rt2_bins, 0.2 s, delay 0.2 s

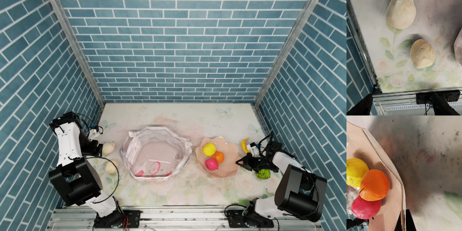R 249 -299 57, 34 59 -73, -22 -71 -67, 3. L 239 440 168, -2 -1 -100, -11 -99 1, 86. Camera -125 53 886, 65 0 -76, 0 -100 0

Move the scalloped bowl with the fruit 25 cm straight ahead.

0 128 128 128 128 128 128 255 128 128 128 128 128 128 23
